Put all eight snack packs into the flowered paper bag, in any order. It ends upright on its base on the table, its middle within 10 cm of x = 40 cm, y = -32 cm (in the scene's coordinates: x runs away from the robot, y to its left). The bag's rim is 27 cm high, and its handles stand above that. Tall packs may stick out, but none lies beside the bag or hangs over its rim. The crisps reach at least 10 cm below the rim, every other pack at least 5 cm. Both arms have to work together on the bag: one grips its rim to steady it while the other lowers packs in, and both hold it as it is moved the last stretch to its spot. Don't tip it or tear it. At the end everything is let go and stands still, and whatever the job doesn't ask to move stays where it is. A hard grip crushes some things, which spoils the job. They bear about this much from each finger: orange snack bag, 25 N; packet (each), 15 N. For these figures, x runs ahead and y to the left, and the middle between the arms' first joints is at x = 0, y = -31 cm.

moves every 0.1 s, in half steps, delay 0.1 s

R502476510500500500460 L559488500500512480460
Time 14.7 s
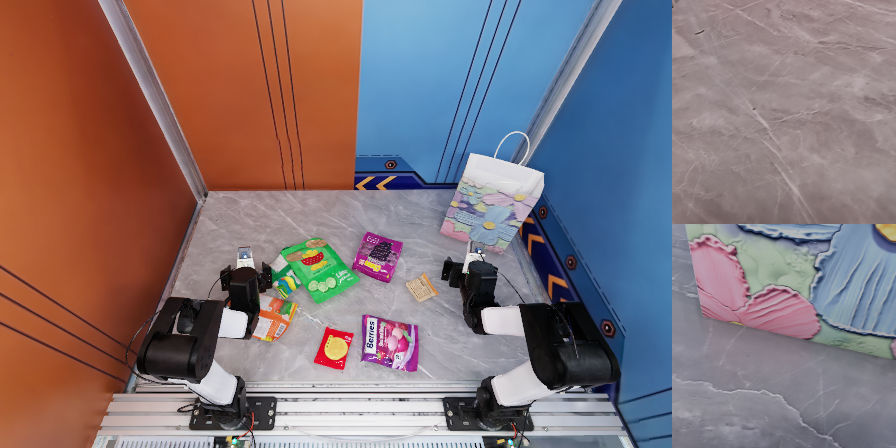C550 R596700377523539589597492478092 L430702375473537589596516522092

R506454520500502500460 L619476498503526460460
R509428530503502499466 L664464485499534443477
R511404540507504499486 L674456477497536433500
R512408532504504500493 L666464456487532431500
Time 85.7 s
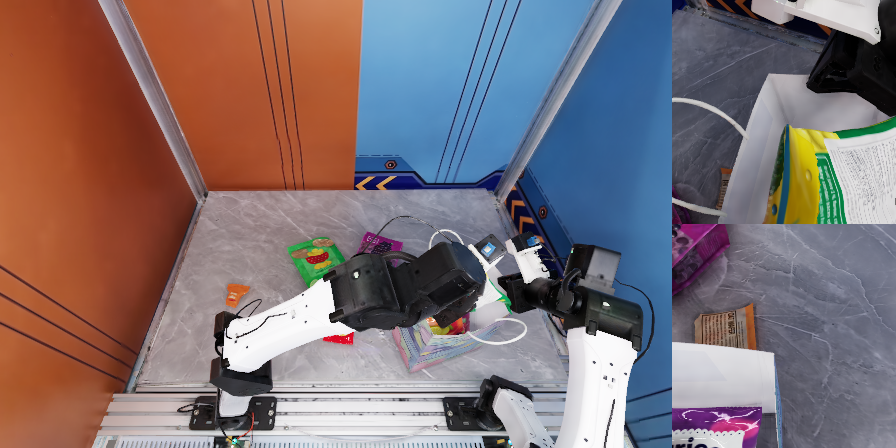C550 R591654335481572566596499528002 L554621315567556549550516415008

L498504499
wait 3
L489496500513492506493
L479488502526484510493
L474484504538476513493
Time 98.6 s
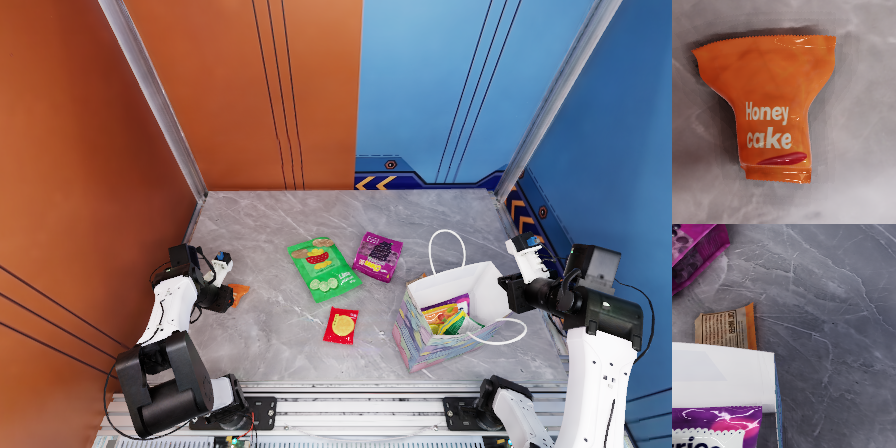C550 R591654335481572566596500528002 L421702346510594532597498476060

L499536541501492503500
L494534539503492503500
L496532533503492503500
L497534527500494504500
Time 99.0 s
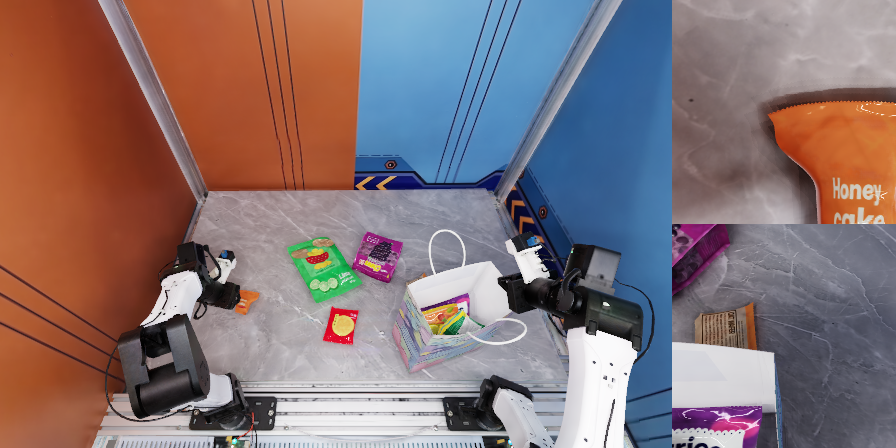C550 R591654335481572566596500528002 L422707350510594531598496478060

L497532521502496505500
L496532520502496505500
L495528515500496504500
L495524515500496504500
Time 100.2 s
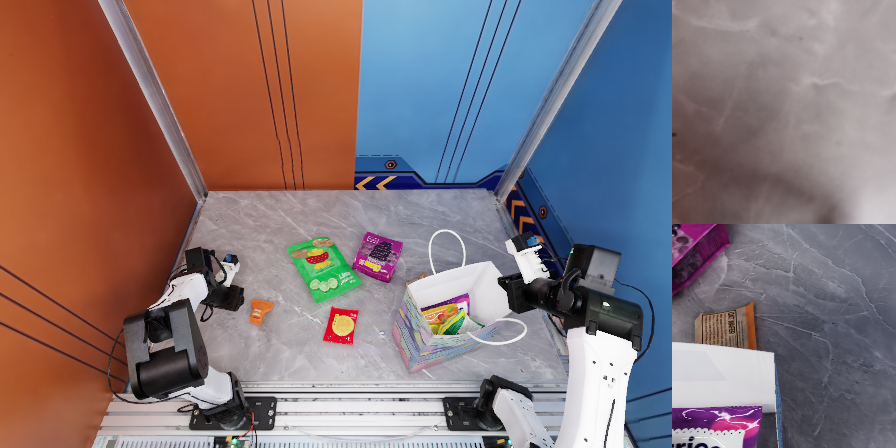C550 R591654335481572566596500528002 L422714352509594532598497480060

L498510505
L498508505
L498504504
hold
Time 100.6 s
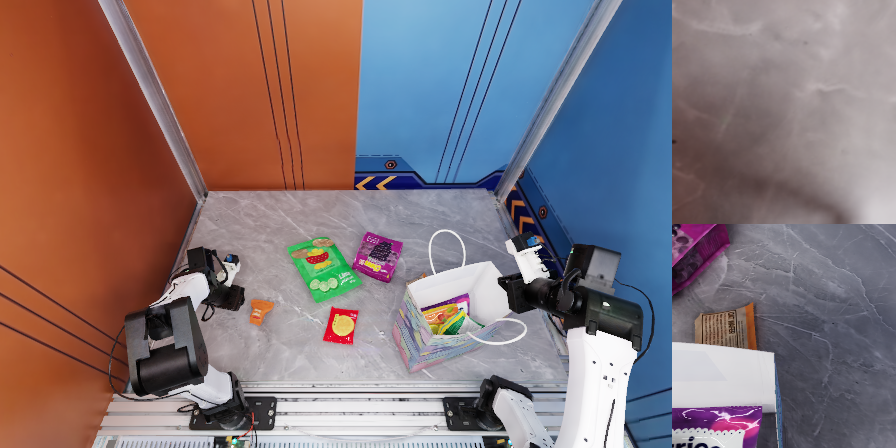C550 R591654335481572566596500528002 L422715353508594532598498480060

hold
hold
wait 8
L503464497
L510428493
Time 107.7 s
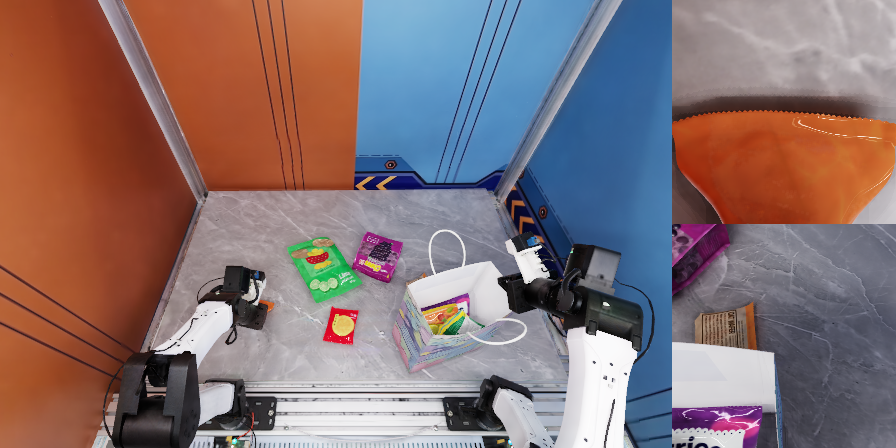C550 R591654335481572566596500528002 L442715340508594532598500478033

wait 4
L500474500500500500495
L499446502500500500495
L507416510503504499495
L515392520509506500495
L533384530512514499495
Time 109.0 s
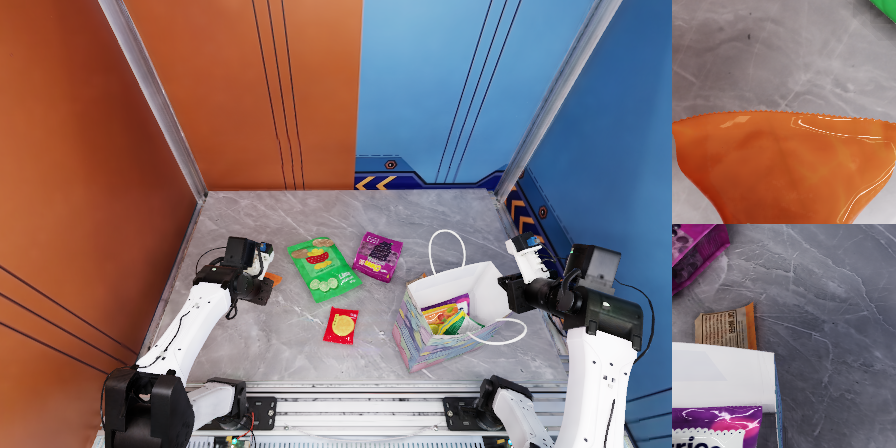C550 R591654335481572566596500528002 L453687351514589543593502465031

L594384548526530492500
L600380542526530490500
L603376535526530490500
L608376524527530488500
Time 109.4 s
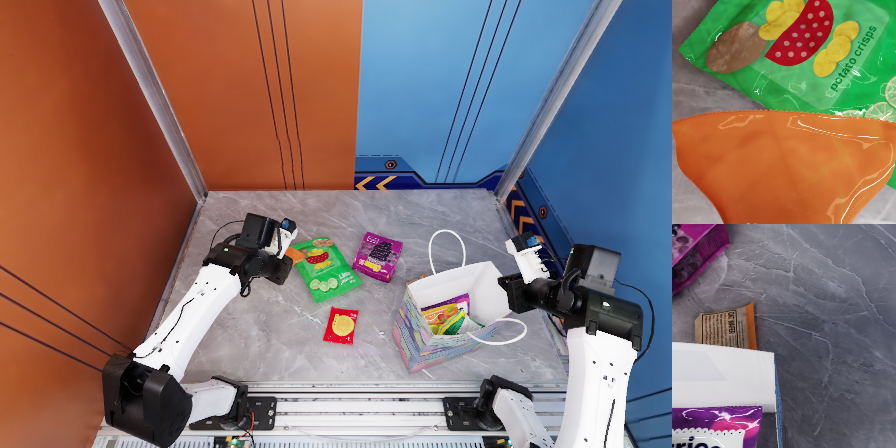C550 R591654335481572566596500528002 L470670358526582551586504449031

L609374516526530485500
L612376504524530485500
L613374497524530485500
L618376485523532482500
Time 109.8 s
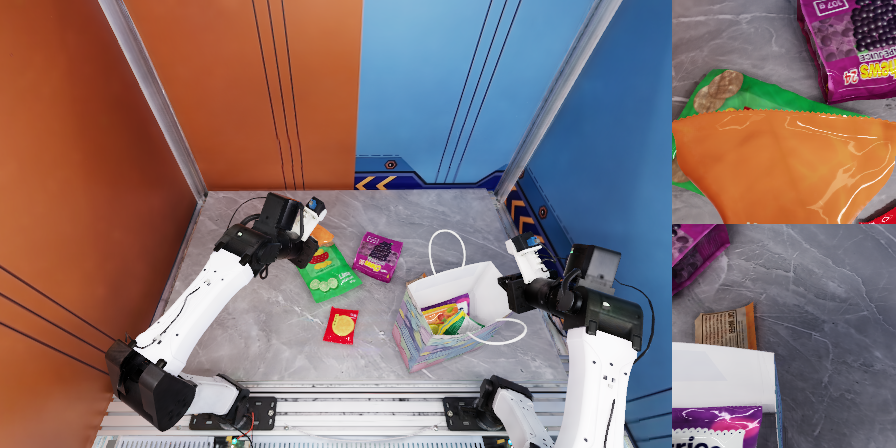C550 R591654335481572566596500528002 L489651360541572555576507435031

L619378474523532482500
L620384461519532482500
L621388453517532481500
L620400442514532484500
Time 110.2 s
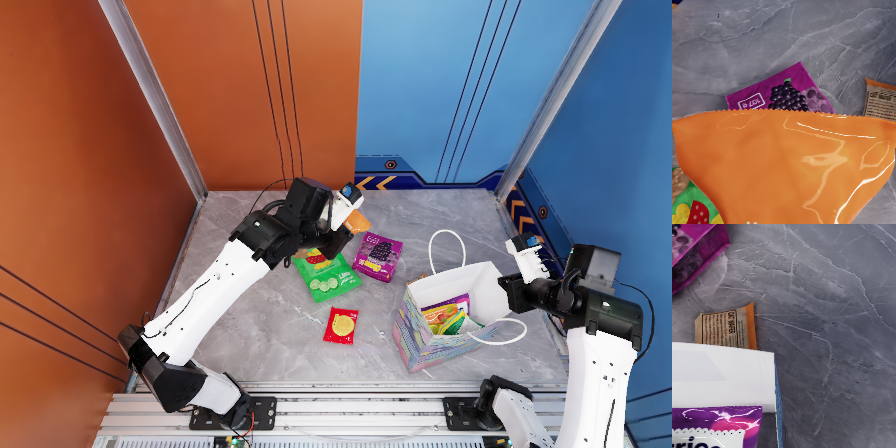C550 R591654335481572566596500528002 L511634355558563552562508422031

L619412434511530485500
L619434424505530489500
L618452421501526492500
L612486420496522500500
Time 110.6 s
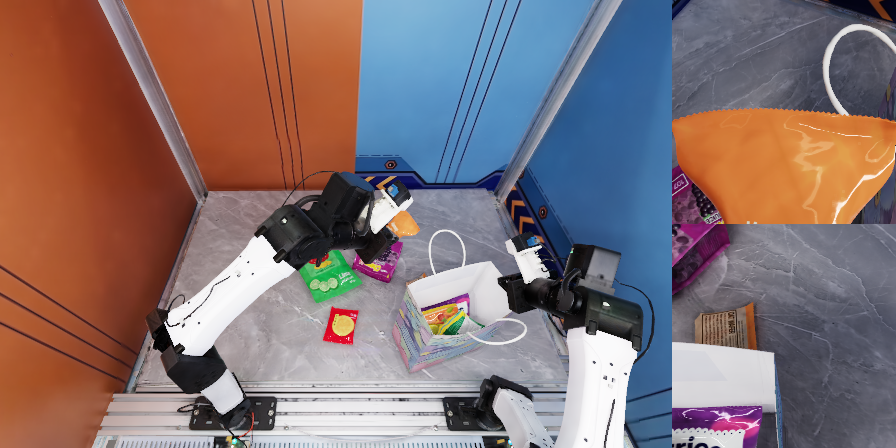C550 R591654335481572566596500528002 L533624341571558541545507411031

L607510421490518507500
L591538427487512514500
L580552433487508518500
L560562448486504518500
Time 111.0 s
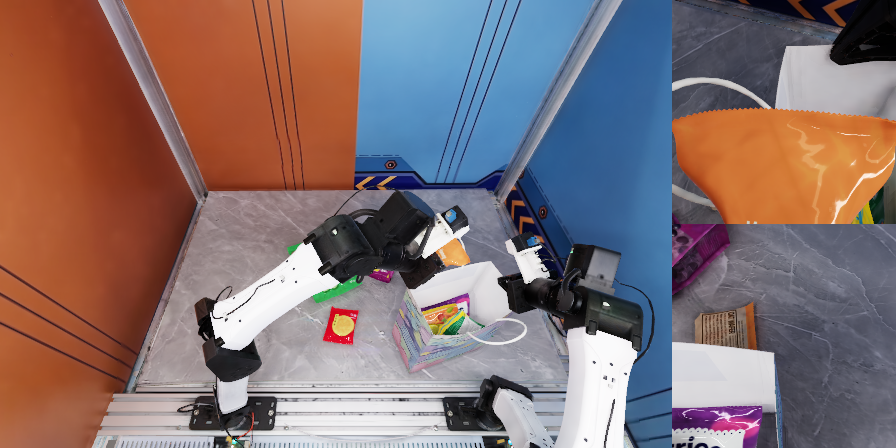C550 R591654335481572566596500528002 L552630326571565527533503406031

L550562461486502518500
L541564481481498513500
L541560492479498508500
L542562503472496503500
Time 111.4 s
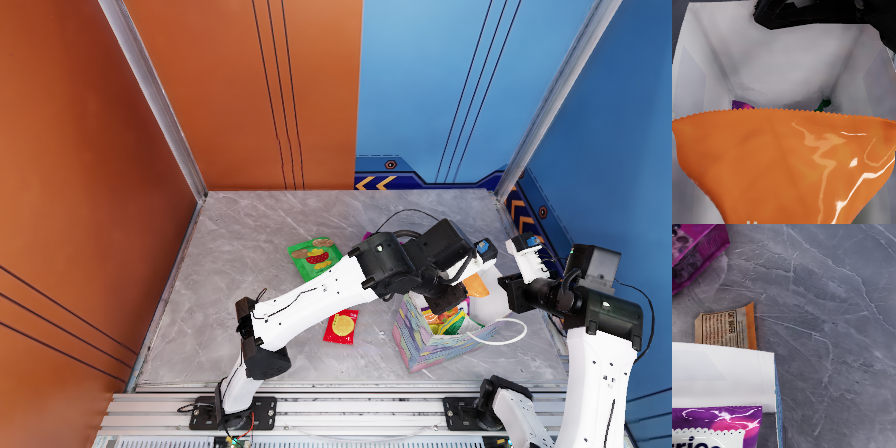C550 R591654335481572566596500528002 L561644321564575519532497405031

L548560506469498497500
L553558508466496492500
L558556513467496485500
L551556518480496487500
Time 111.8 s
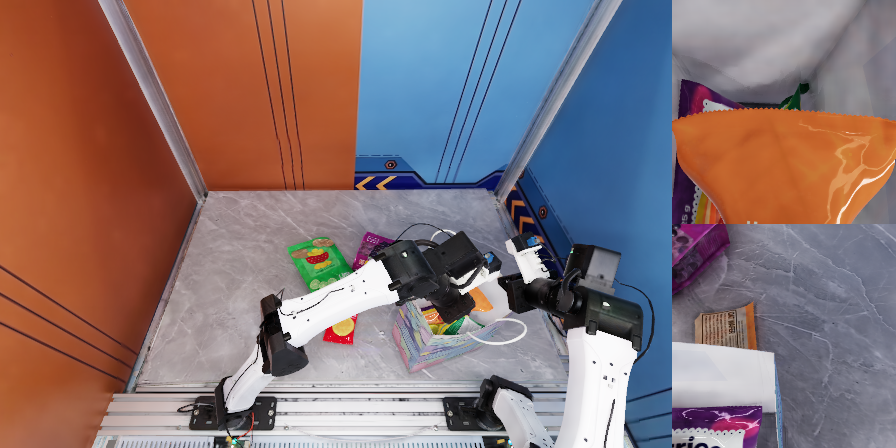C550 R591654335481572566596500528002 L568657319561579507533483407031

L545564518489500491500
L532560516505508498500
L521554516519516502500
L507544514534524508500
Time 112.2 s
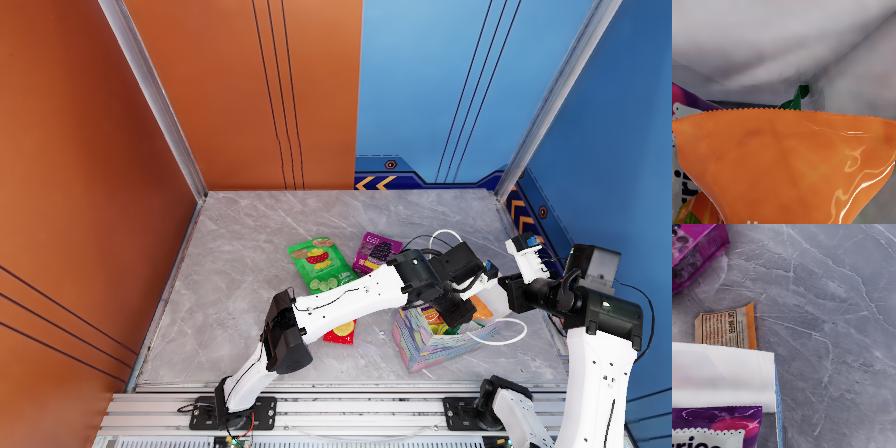C550 R591654335481572566596500528002 L572668320561579503532479408031

L490548513541530516500
L483542510534524517500
L481536503521516516500
L478530499511508516500
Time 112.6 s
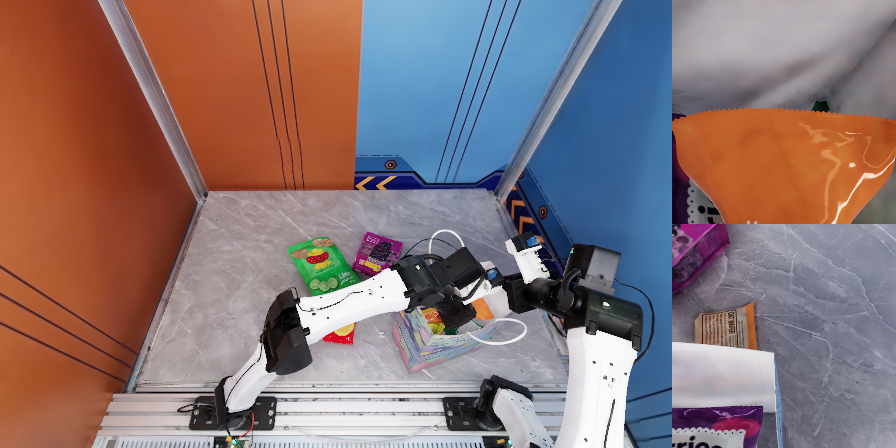C550 R591654335481572566596500528002 L573670322561578510522495403031

L476530500506504516500
L476528500504502515500
L476528500502502514500
L476526500501502513500
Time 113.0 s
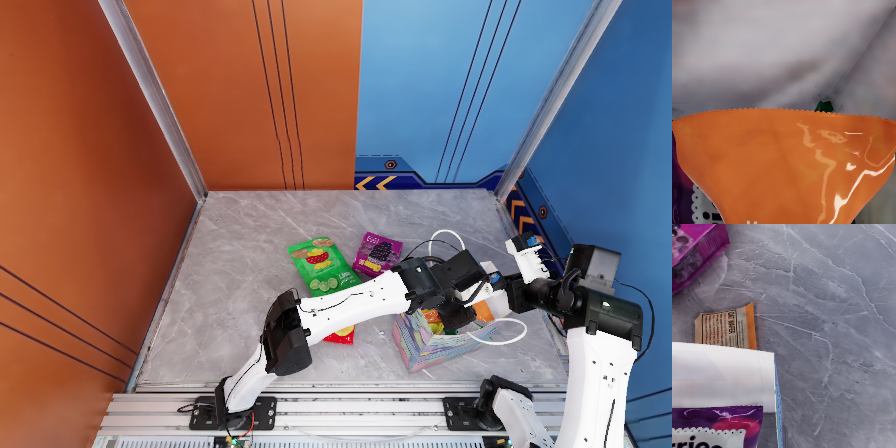C550 R591654335481572566596500528002 L573671323561578511520498402031

L477524498499500513500
L479524497497500512500
L482522496497498512500
L486522498495498511500
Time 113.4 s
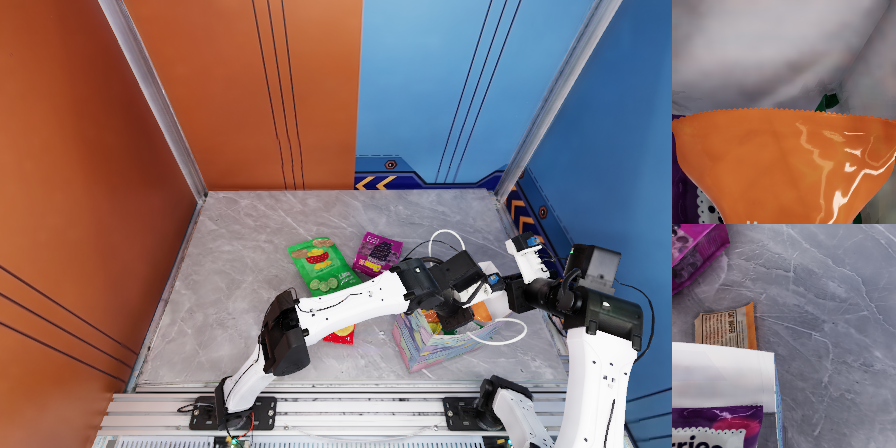C550 R591654335481572566596500528002 L572671323560579512519500402031

L487520499496498509500
L488518497496500509500
L491518496497500507500
L491516496497500507500
L491516496495500507500
L491516496495500507500
L491518496495500507500
L492516494495500507500
L492516494495500507500
L492516494495500507500
L493516497495500507500
L493516495495500507500
L493516495495500507517
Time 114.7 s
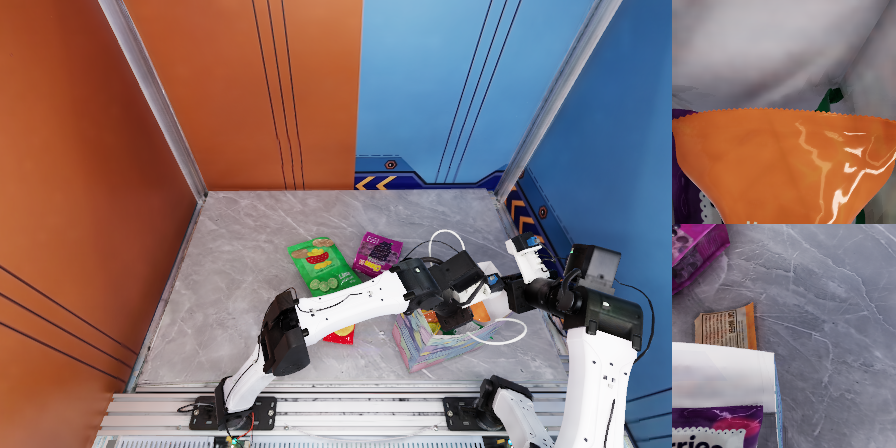C550 R591654335481572566596500528002 L572671323559580512520500402031

L493516495495500507517
L497512497497500503510
L524480506501500487500
L534460508505500478500
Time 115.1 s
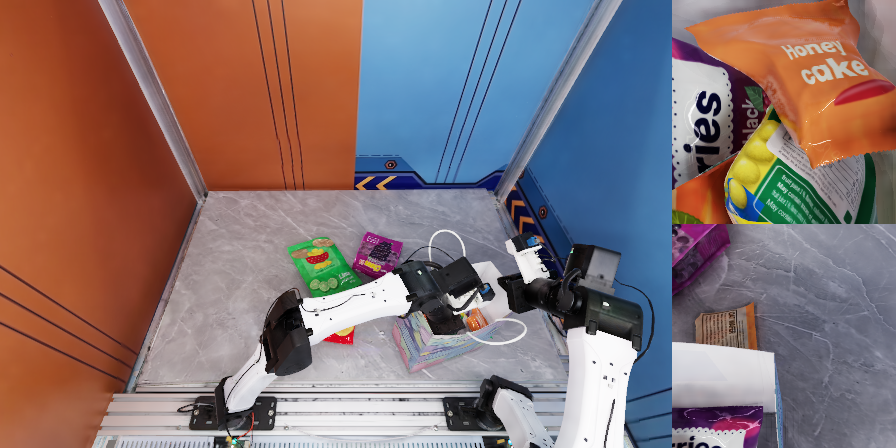C550 R591654335481572566596500528002 L566679321548587508520498402047

L534460508505500478500
L534460508504500480500
L529462508504500482500
L523440502499500478500
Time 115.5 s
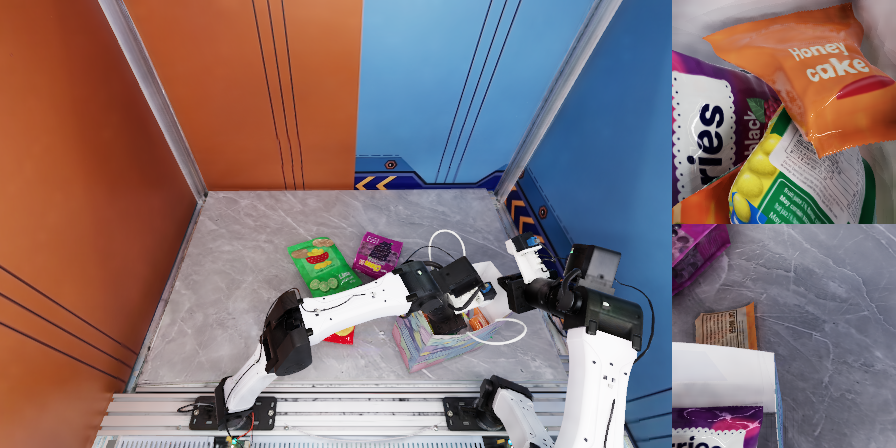C550 R591654335481572566596500528002 L568677321552585509520498402047

L516424498496500474500
L503412493494500478500
L491394491496500481500
L482372496498494479500
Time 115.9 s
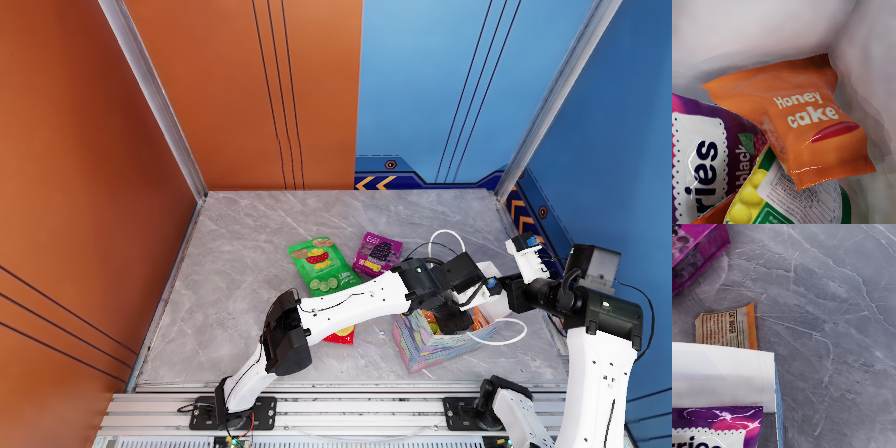C550 R591654335481572566596500528002 L571670320559580507519494402047

L474372499501488483500
L468376503505480483500
L467376505512476479500
L451376516516476479500
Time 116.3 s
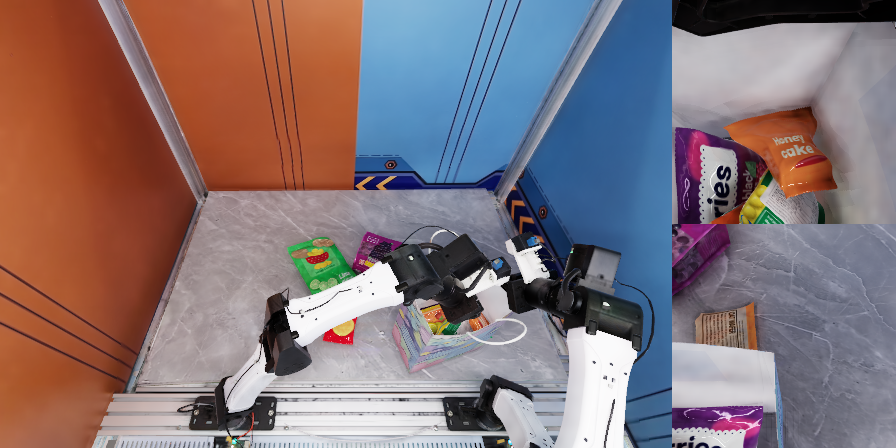C550 R591654335481572566596500528002 L571654321566574512524494403047

L439368523519476478500
L414366536518478479500
L392372551517478481500
L369404573511474490500
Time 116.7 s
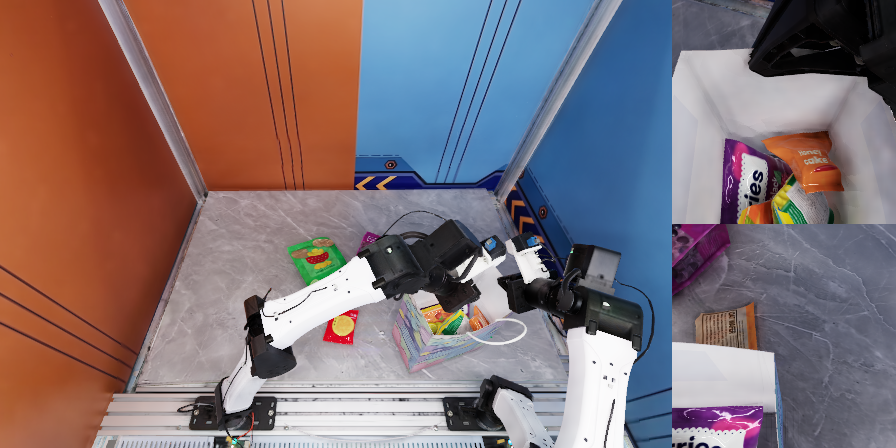C550 R591654335481572566596500528002 L563636324573565522532497405047

L356440589507470499500
L364500595501470513500
L380548593497472523500
L406596589490476528500
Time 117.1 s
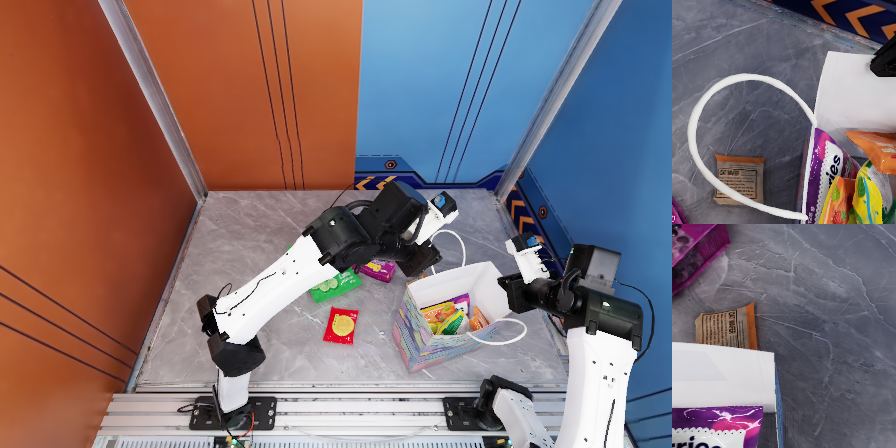C550 R591654335481572566596500528002 L542629340568564536548498412047

L424620587486480531500
L448628578485486528500
L469628574488490523500
L497648566487496520500
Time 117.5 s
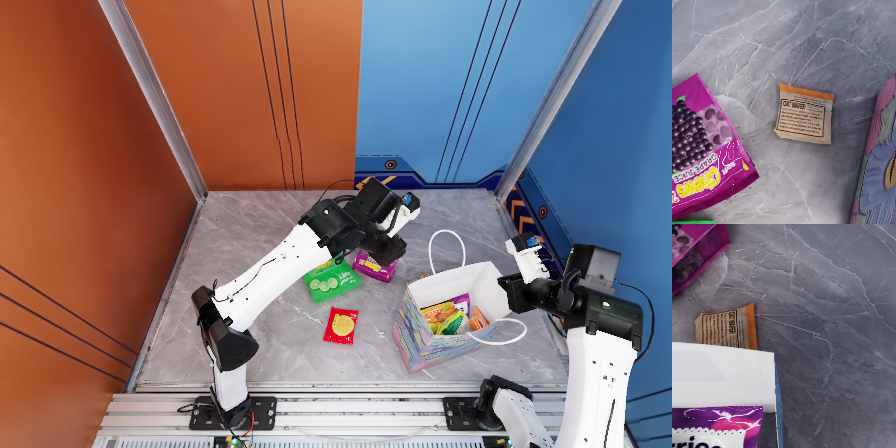C550 R591654335481572566596500528002 L531648353553577536559498419047

L515670559487502520500
L534674546488508517500
L547666536493512512500
L559646524499518506500
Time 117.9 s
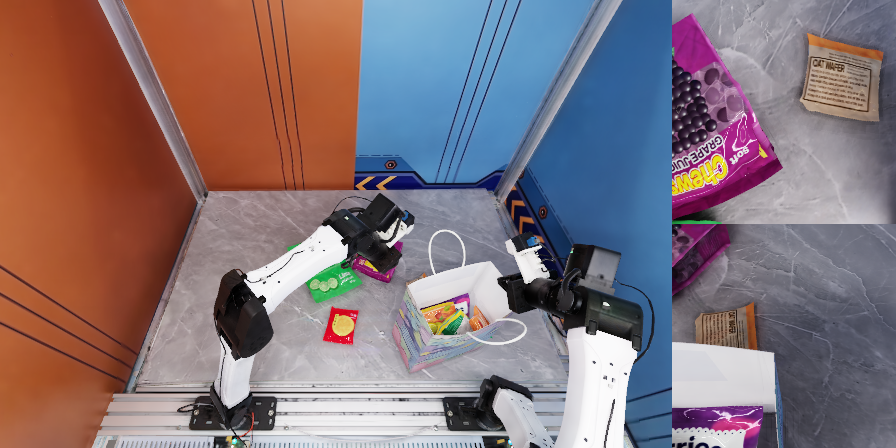C550 R591654335481572566596500528002 L535676361543586528559497419047

L566632514504520502500
L569612502505522498500
L574596491506524496500
L572580486509524495500
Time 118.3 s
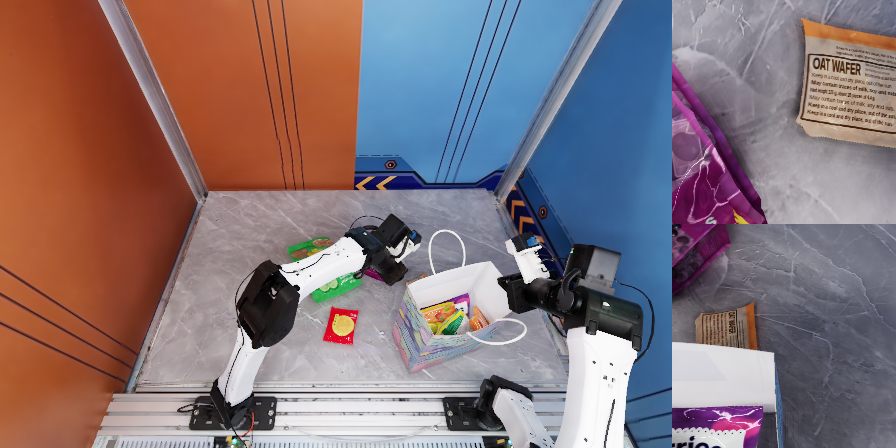C550 R591654335481572566596500528002 L544696363545586524552497415047

L564570484509524495500
L541550487506516496500
L518532493504510500500
L504520495502506501500
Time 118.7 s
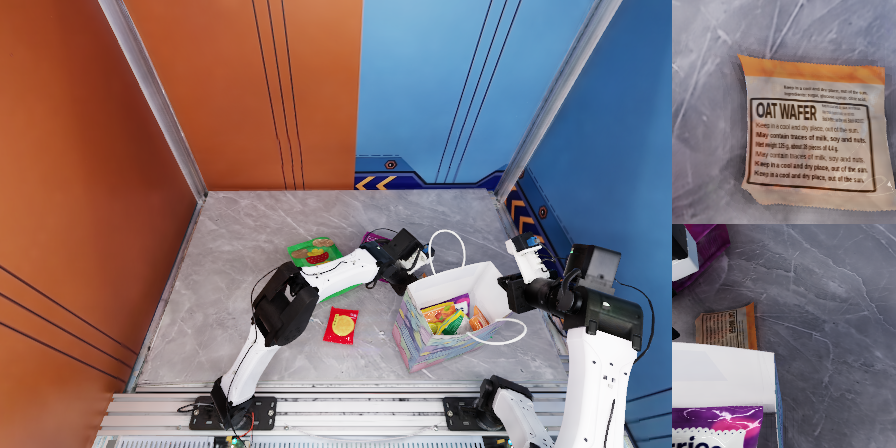C550 R591654335481572566596500528002 L552703361549584523545498411047

L500516496
L496518494
L494520493500504504500
L494518493500504504500
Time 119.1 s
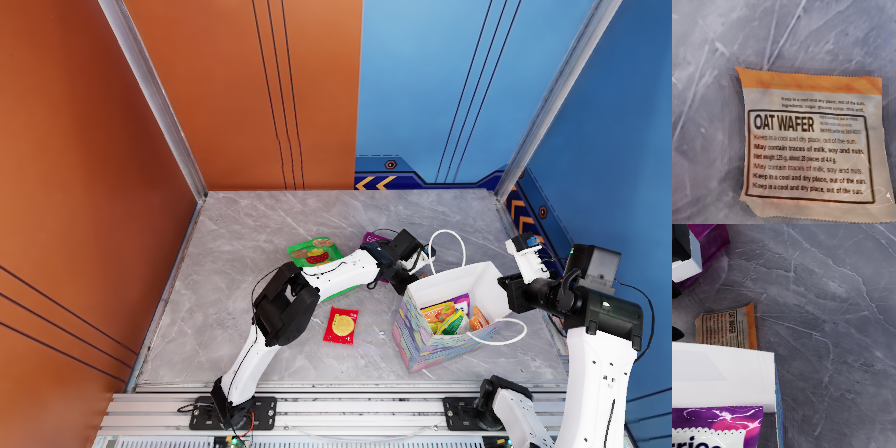C550 R591654335481572566596500528002 L552703361550583524544499410047

L496514494
L499506497
L501504498
L499504497
